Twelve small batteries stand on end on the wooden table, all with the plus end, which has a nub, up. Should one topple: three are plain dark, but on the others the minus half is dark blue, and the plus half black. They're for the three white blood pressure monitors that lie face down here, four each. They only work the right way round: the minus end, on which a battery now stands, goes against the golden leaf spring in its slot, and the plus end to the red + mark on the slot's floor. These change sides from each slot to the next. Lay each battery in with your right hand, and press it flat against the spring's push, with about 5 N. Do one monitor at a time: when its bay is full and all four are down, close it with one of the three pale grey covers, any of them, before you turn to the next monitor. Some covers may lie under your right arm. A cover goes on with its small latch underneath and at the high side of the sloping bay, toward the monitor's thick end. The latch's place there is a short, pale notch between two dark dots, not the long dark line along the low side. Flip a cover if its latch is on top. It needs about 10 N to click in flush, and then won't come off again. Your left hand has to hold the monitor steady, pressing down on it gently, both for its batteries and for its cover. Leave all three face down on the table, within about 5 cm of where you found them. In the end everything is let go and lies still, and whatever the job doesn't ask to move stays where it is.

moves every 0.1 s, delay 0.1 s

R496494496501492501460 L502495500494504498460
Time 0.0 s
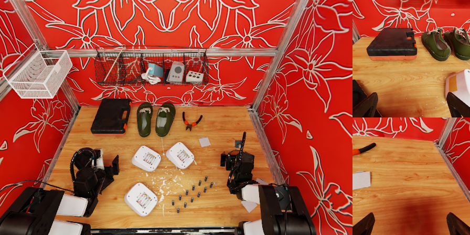C548 R570698369516544589599488488095 L417693363506526596600499494096

R492488493502485503460 L503490500487508496460
R484486486503478504460 L509485503482512494460
R476486481504474505470 L516493502476515493460
R468493476502470505479 L524515498468518493460
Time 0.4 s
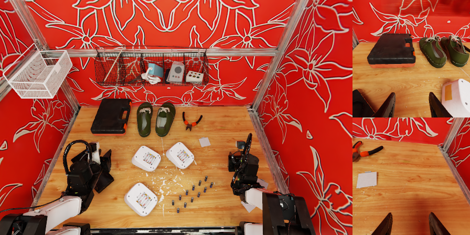C548 R569695367505541591600491499040 L417683366511527596599496490038

R465498474501469505493 L527526494465518493472
R464499473501469505500 L528523493467518492488
R463499472502468505500 L528518494469517492500
R463500471502468505500 L528514495471517492500
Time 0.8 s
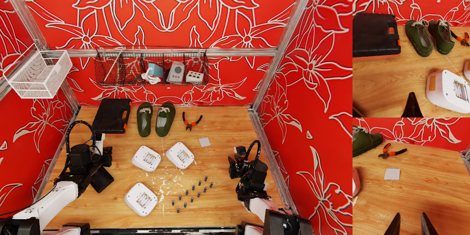C548 R562693360480539590597495523026 L423684369528551582596485477000

R463499470503468505500 L528511495473516492500
R463499469503468506500 L528510495473517492500
R464499467503468506500 L528509494474517491500
R464499467503468506500 L528508494474517491500
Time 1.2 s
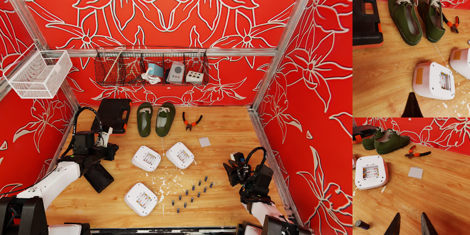C548 R554693353456535582588498548026 L430686371541567562591472470000

R464499466503468507500 L529507492475517491500
R465498465504468507500 L530506491475518491500
R467498466504469507500 L531504490475518491500
R471497469504469507500 L530504490474518491500
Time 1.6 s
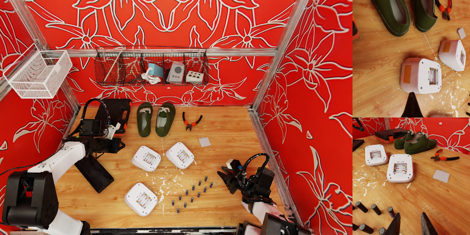C548 R545694344433531567571500570026 L437688374553575540584458466000

R474497472505470508500 L530504489474518490500
R481503479504478507500 L529504487473518490500
R487509483503486506500 L529504485473517490500
R491509488503493505500 L526504484472517490500
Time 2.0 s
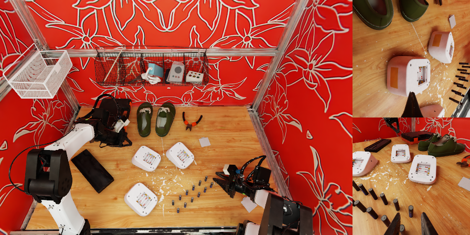C548 R539697338418528549552501586026 L444690377562577515576445464000

R494506493503496504500 L524505482472517489500
R495501495503497504500 L516502480478512491500
R497497496503497504500 L511504477484508493500
R497495496502497504500 L507503476489505495500
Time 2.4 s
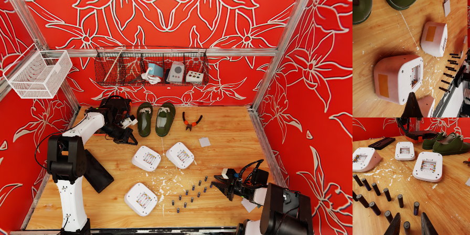C548 R539701337416527547549501587026 L449693379567574494568436465000

R497495496500498505500 L507503483492503496500
R497495496499498505500 L506507486493502496500
R497495497499498505500 L506508487493502496500
R497495497499499504500 L506510488493502496500
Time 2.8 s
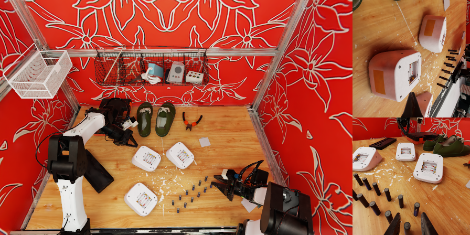C548 R538700336415526547548498588026 L450694376568573489566433466000

R499496499499499503500 L506510490494502496500
R500497500 L506511489494501496500
R500498500 L506509489494501497500
L506506490494501497500
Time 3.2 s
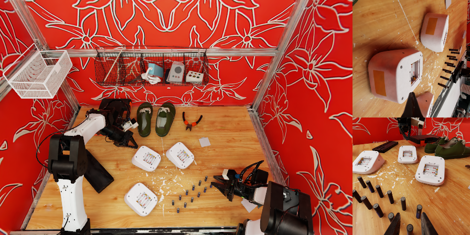C548 R538699336414523545547501588026 L450696376568573488566433466000

L506503491495501497500
L506502491495501497500
L506503491494501497500
L505502491494501497500
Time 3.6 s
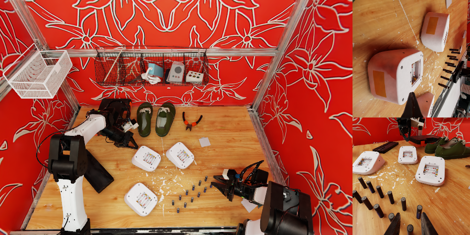C548 R538699336414523545547501588026 L450696376568572488566433466000

L503502492495501498500
L501501494497501499500
L500499497
hold
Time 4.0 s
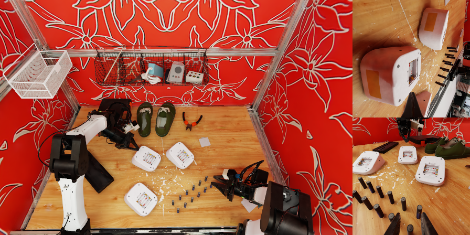C548 R538699336414523545547501588026 L451697374569570484564430469000

hold
hold
hold
hold
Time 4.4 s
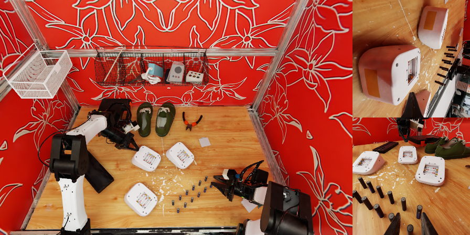C548 R538699336414523545547501588026 L451697373570570483564429469000

R500509500
R500516499
R500517498
R499517497
R500514498
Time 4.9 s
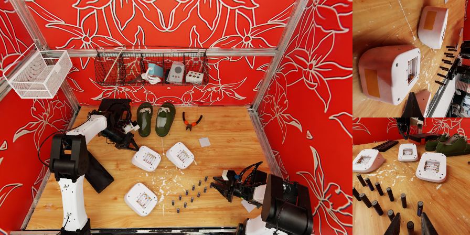C548 R538703336414523545547503588026 L451697373570570483564429469000

R500511498
R500510498
R500510498
R499512497
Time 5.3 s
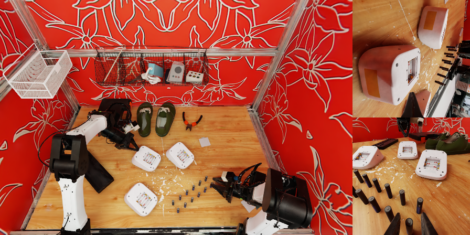C548 R538705336414523545546501589026 L451697373570570483564429469000

R499511497
R499510497
R500509498
R499507497
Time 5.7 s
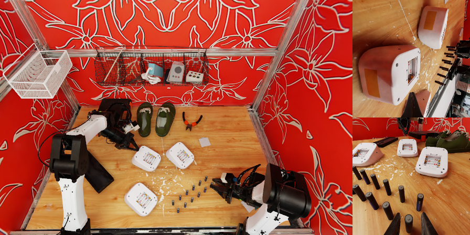C548 R538709336414523545546500589026 L451697373570570483564429469000

R499505497
R499503497
R499503496
R498504495
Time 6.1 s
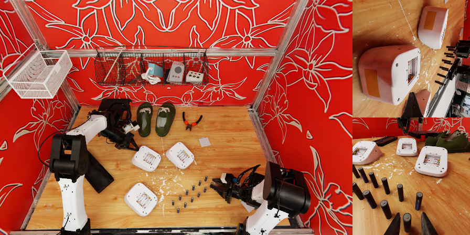C548 R538709336414523545546499589026 L451697373570570483564429469000

R498504495
R499503496
hold
hold
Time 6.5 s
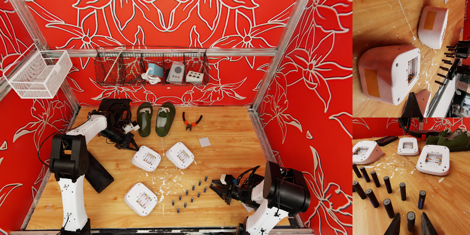C548 R538710335414523545546500589026 L451697373570570483564429469000

hold
hold
R500500500499501500474
R500500500500500500474
R500500500500500500490
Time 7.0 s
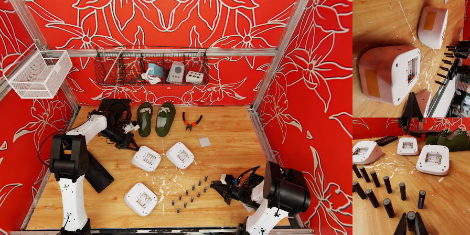C548 R538710335414523545547501588009 L451697373570570484564429469000

R500500500500500500491
R500500501500500500491
R500500501500500500491
R500490500 L501505501
R500480500 L502510503
R498471501504496494491 L502515502
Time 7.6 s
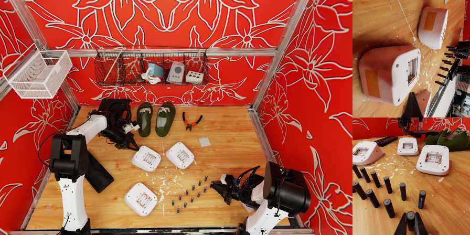C548 R538709335414523545547501588009 L451697374570570484564430468000

R497469503507491488491 L502517500
R487472504507488483491 L501515498
R477478501505485481491 L501515496
R467486500505485480491 L499517494497500502500
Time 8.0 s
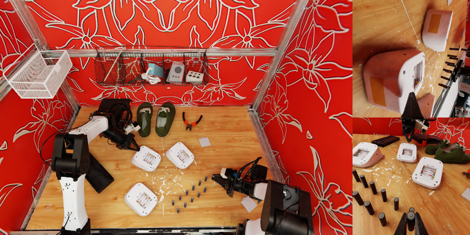C548 R536697338413528542539485591009 L452700375570570485563430467000

R468490507506487479491 L497519493496500504500
R468494513508488478491 L495521492496500505500
R469495519510490478491 L493522491495500506500
R469496522511490477491 L494519491496500506500
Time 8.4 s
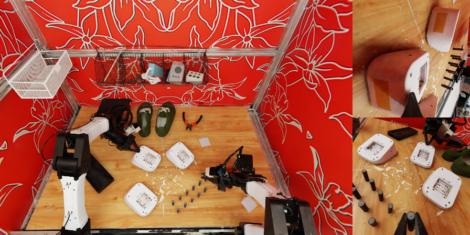C548 R524694338413542527516473595009 L451703375569571485564430468000

R468498522512491477491 L494519491496500506500
R468501523512491477491 L494519491496500506500
R469503522513490477491 L494518491496500506500
R469503523514490477491 L494518491496500506500
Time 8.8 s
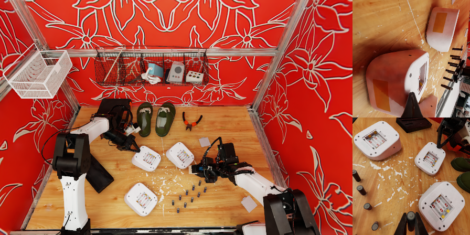C548 R511693343420557519496463593009 L452703375569570485564430468000

R469503523515489477491 L494518491496500506500
R468503523515488477491 L494518491496500506500
R468503523515487477491 L494518491496500506500
R468504522515487477491 L494518491496500506500
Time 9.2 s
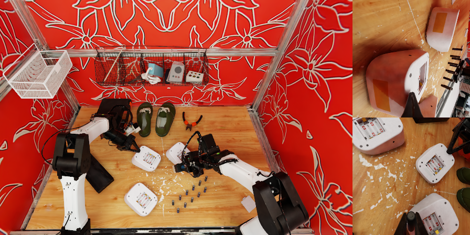C548 R499694348430570516475455586009 L452703375569570485564430468000

R469504520516487477491 L494518491496500506500
R469505519515486477491 L494518491496500506500
R470505519515486477491 L494518491496500506500
R470506520515486477491 L494518491496500506500
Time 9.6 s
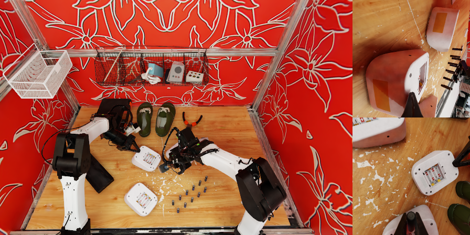C548 R487695354443581515453453575009 L452703375569570485564430468000

R470507519515485477491 L494518491496500506500
R470509518515485477491 L494518491496500506500
R473509517514486478491 L494518491496500506500
R484508512511489482491 L494518491496500506500
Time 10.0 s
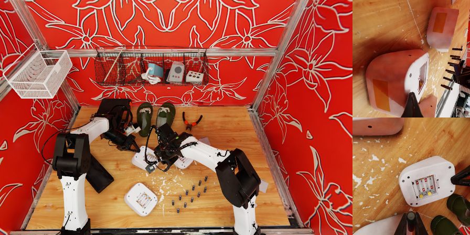C548 R474698360457589518434456560009 L452703375569570485564430468000

R490510509511490483491 L494518491496500506500
R494511508510490483491 L494518491496500506500
R492511508510490484491 L494518491496500506500
R493508506508492488491 L494518491496500506500
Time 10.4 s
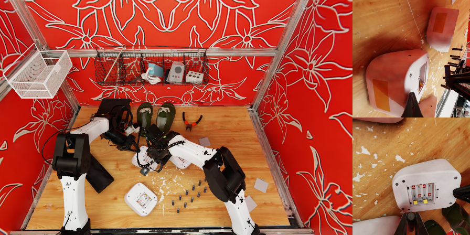C548 R470702362469593522422462550009 L452703375569570485564430468000

R496508504506495492491 L494518491496500506500
R498506505505497495491 L494518491496500506500
R496506506505498497491 L494518491496500506500
R494507505504498498491 L494518491496500506500
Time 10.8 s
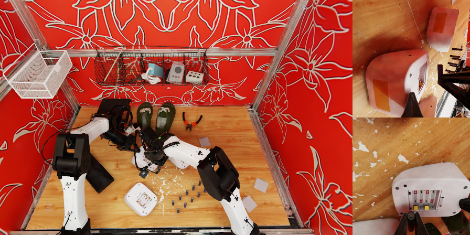C548 R469705362475594523417467546009 L452703375570570485564430468000

R492507506504498499491 L494518491496500506500
R492508505504498499491 L494518491496500506500
R492507505504498499491 L494518491496500506500
R493503504504498499491 L494518491496500506500
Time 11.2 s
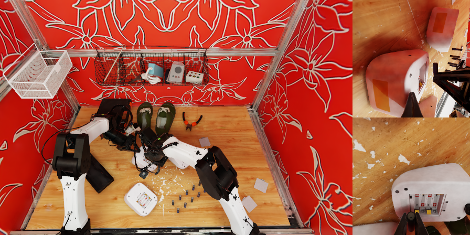C548 R469707363475594523417467546009 L452703375570570485564430468000

R493501503504498499491 L494518491496500506500
R494500503504498499491 L494518491496500506500
R494500503504498499491 L494518491496500506500
R494500503504498499491 L494518491496500506500
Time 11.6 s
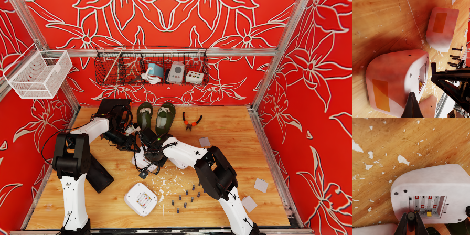C548 R469708363475594523417467545009 L452703375570570485564430468000

R495500503503498499491 L494518491496500506500
R496499503 L494518491496500506500
R497497503 L494518491496500506500
R499497502 L494518491496500506500
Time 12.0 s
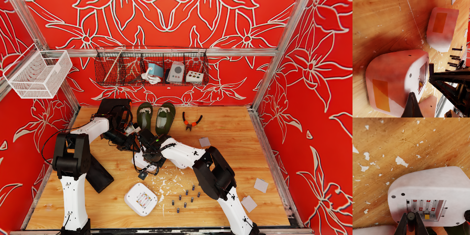C548 R467708363476594525416467543009 L452703375570570485564430468000

L494518491496500506500
L493518491496500506500
L494518491496500506500
R497501500501500501491 L494518491496500506500
R495502499502500502491 L494518491496500506500
R495503499 L494518491496500506500
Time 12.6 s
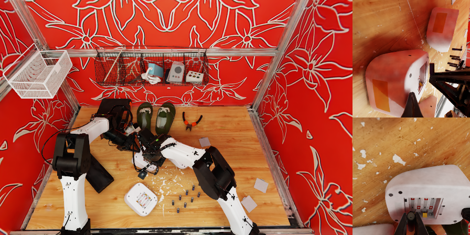C548 R467708364476593526416466542009 L452703375570570485564430468000

R497505498 L494518491496500506500
R500508498 L494518491496501506500
R502509497 L494518491496501506500
R503510497 L494518491496500506500
